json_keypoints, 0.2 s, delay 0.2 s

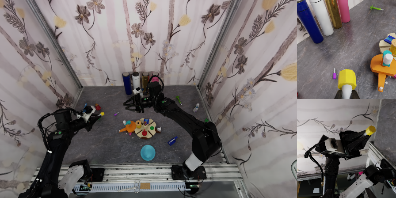R 279 52 315, -8 98 -19, 1 -19 -98, 36. L 273 236 223, 68 -62 -39, -72 -68 -16, 11. Camera -141 -59 877, 64 -1 -77, -2 -100 0
{"right": {"points": [288.5, -65.0, 338.0, 278.8, 57.8, 342.6, 279.3, 47.0, 287.4]}, "left": {"points": [191.9, 311.0, 270.1, 261.8, 225.7, 220.3, 284.1, 246.8, 225.2]}}

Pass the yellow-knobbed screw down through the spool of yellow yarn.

{"right": {"points": [286.8, -63.5, 344.5, 275.7, 59.0, 352.2, 278.1, 49.9, 297.3]}, "left": {"points": [211.1, 282.3, 309.1, 268.8, 179.3, 285.3, 285.5, 190.2, 287.1]}}
